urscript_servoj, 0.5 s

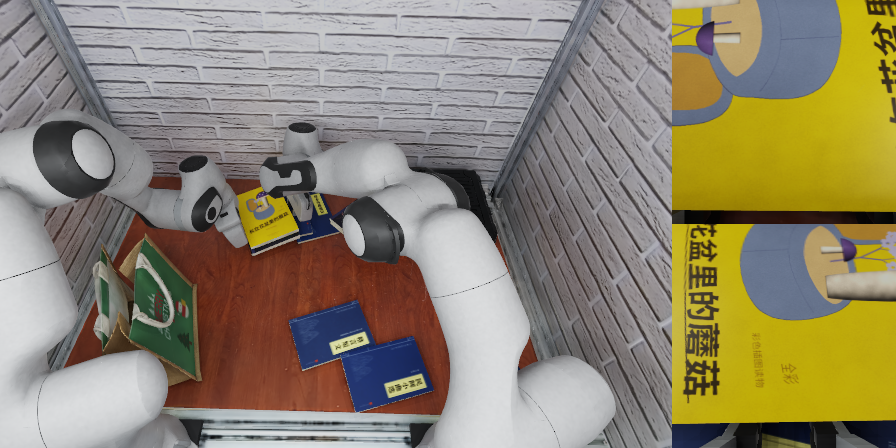R joints 25 61 6 -70 5 130 -45, 646 76 32, -8 14 -99, 91 41 -1, 26. L joints 21 42 -24 -121 17 165 98, 575 231 12, 9 -20 -98, -91 -42 0, 75. Camera -115 -40 891, 63 -1 -78, 1 -100 3
servoj([0.4342, 1.0601, 0.0978, -1.2202, 0.0929, 2.2704, -0.7854]) # right
rq_move(170) # right
servoj([0.3748, 0.7411, -0.4213, -2.1132, 0.3037, 2.8737, 1.7026]) # left
rq_move(9) # left

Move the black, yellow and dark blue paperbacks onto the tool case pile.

servoj([0.4517, 1.0607, 0.1118, -1.2244, 0.0942, 2.2839, -0.7714]) # right
rq_move(169) # right
servoj([0.3366, 0.7398, -0.4309, -2.0878, 0.2887, 2.8515, 1.6832]) # left
rq_move(0) # left
